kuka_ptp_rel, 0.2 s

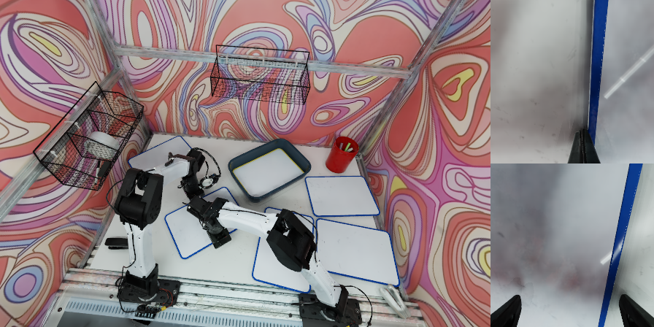R joints 65 130 103 -53 4 117, 217 116 22, 14 11 -98, -79 -59 -18, 90. L joints -12 117 80 -53 0 42, 363 229 13, 0 0 -100, -80 -59 0, 0. Camera -116 -9 881, 63 3 -78, 8 -100 3

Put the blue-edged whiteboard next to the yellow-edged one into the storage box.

R: PTP_REL {A1 0.16, A2 0.00, A3 0.14, A4 -0.14, A5 0.02, A6 0.16}
R: GRIP(90.4)
L: PTP_REL {A1 -1.28, A2 -1.45, A3 -2.08, A4 0.86, A5 -0.03, A6 -1.35}
